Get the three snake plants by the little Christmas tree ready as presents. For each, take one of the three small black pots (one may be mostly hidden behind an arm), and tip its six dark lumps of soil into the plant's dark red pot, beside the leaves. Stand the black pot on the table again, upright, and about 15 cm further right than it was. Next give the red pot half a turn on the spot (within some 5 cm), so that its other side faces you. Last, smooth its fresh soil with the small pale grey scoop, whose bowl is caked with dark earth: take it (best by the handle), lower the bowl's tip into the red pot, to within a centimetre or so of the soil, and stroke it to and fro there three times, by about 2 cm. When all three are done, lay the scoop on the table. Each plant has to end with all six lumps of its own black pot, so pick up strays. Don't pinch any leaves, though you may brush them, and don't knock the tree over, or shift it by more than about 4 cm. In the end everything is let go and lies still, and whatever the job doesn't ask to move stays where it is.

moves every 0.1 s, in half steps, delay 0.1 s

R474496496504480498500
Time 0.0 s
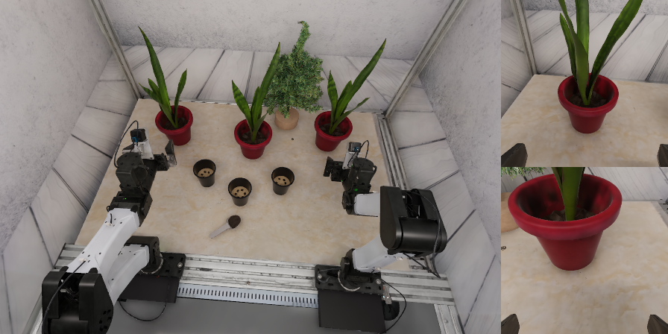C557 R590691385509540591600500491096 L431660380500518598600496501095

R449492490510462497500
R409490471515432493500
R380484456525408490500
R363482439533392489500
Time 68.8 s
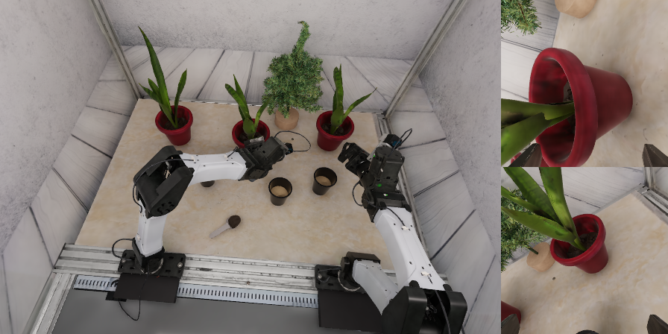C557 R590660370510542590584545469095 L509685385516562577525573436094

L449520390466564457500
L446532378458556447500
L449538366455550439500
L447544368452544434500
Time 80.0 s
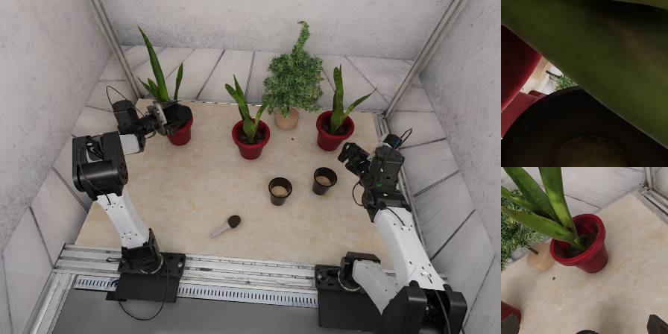C557 R590660370510542590584545469095 L443667420576513564478413544070

hold
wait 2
L503494484517502515490
L506490469534504527490
L519488434562510549490
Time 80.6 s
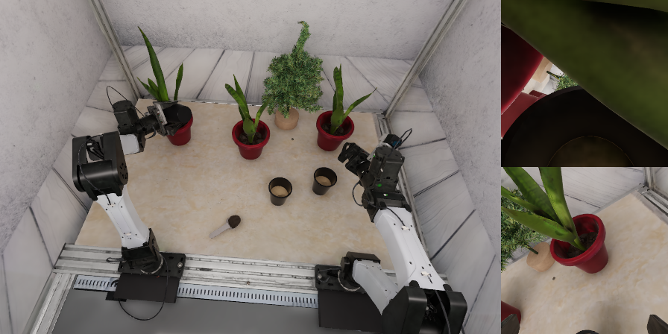C557 R590660370510542590584545469095 L444669418576514563483410540070

L529478407586514565490
L556478397609520577490
L578486401621526584490
L607512415623534582490
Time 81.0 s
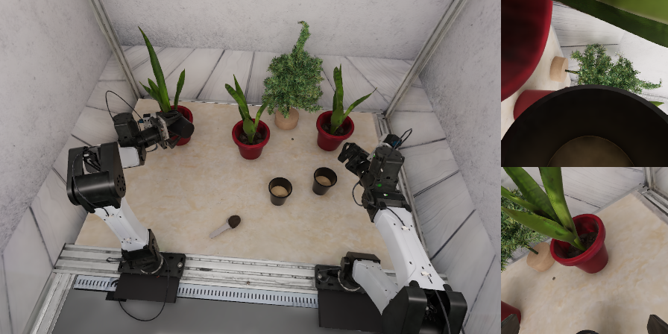C557 R590660370510542590584545469095 L452671402578514560517401500070

L624532426623538580490
L629538435624540574490
L627544438626538570490
L625556438626538564490
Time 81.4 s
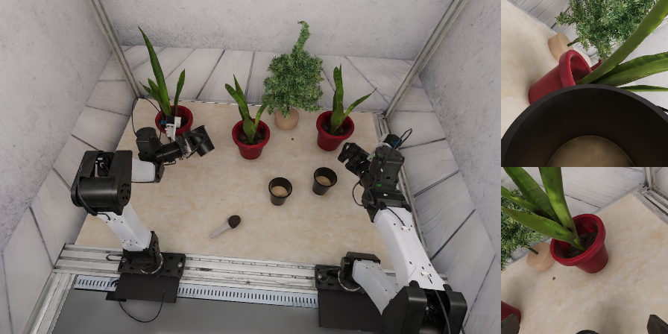C557 R590660370510542590584545469095 L475679390588514546540426446070

L625560436625538560490
L624560442621538552490
L624558446616538547490
L605556457597532534490
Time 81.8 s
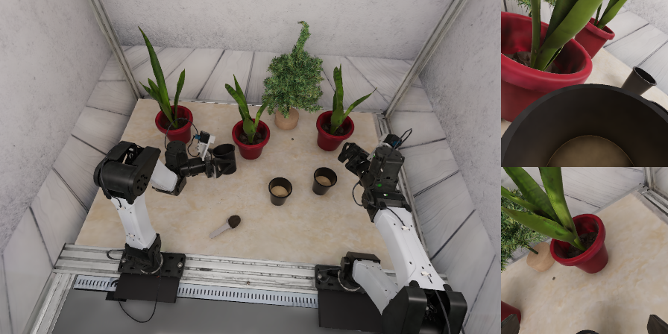C557 R590660370510542590584545469095 L494691380593518532536465414070

L590552471580526526490
L557538491557516513490
L532528503541508505490
L512518505526502500490
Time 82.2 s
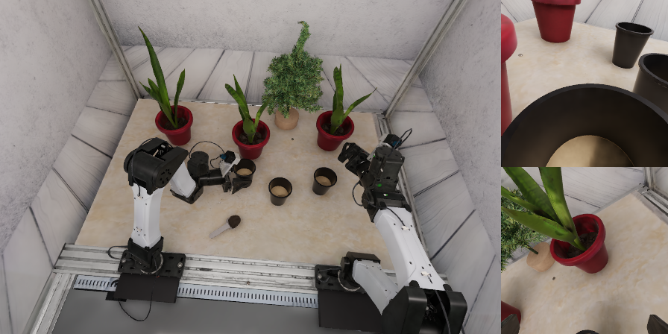C557 R590660370510542590584545469095 L505702375595521524526492404070

L506514502518502499490
L504500502514502499490
L504494502512502499490
L506494500510502499527
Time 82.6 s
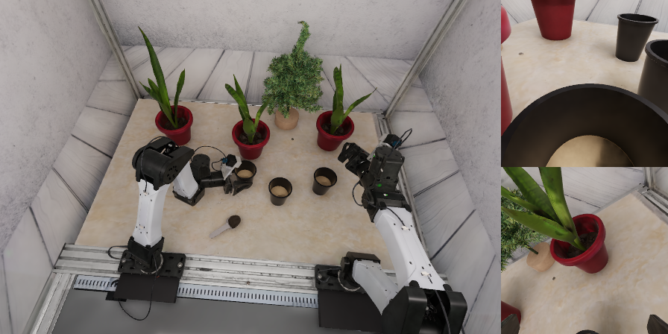C557 R590660370510542590584545469095 L505704375595521525526494404073

L506496498510502499527
L504496498510502499520
L502502496
L500508496
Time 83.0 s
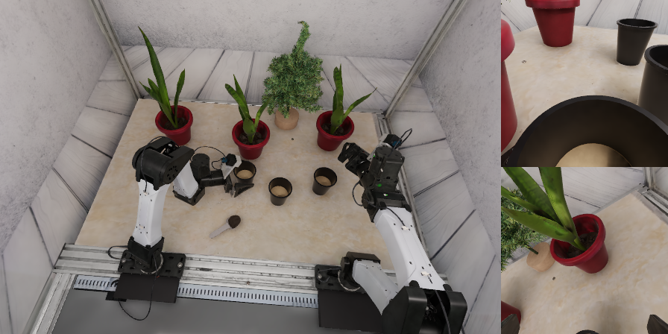C557 R590660370510542590584545469095 L506702376595518525526499403095

L500510494
L500512496
L500508496
L500506496
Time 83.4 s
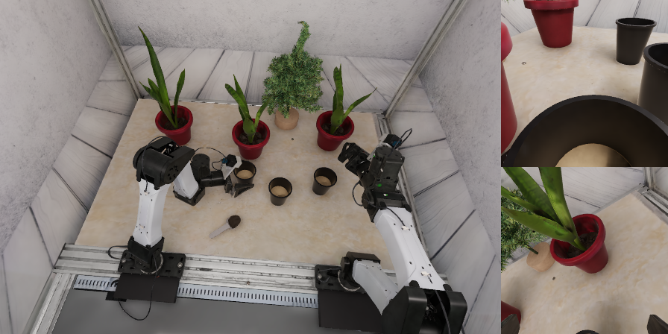C557 R590660370510542590584545469095 L506703376595518525525499403095

L498504498
L498504498
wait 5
L492500495
L485498489498504500500
L464494483
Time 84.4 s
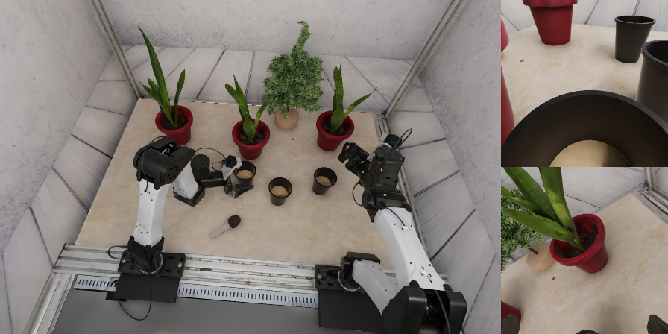C557 R590660370510542590584545469095 L505704374595520524525498403095

L448486478500508500500
L426478478502506502500
L416466479508506503500
L405462496521500512500
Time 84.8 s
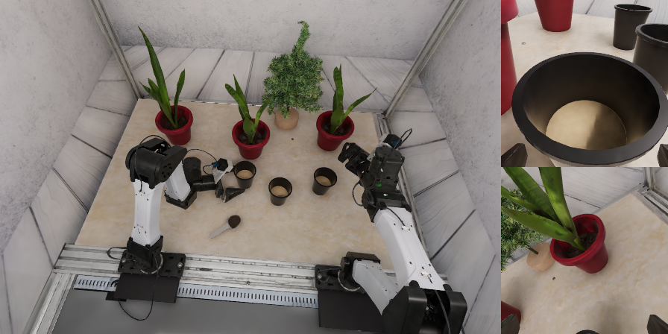C557 R590660370510542590584545469095 L492704372594523527528497404095

L397468510530494522500
L384470533543488537500
L377476548552486550500
L374476556555486562500
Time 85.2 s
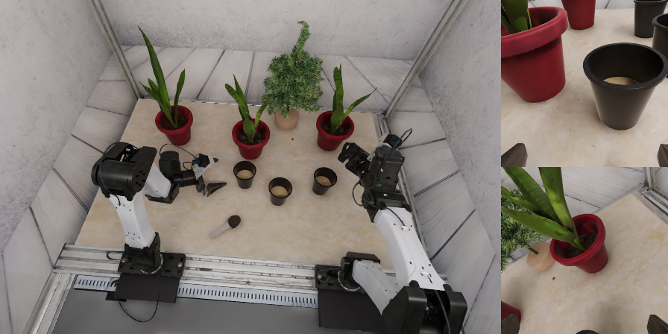C557 R590660370510542590584545469095 L472697379585531543537524410095

L371476567556486570500
L369470567550490578460
L365468563545492585460
L364462561537498591478
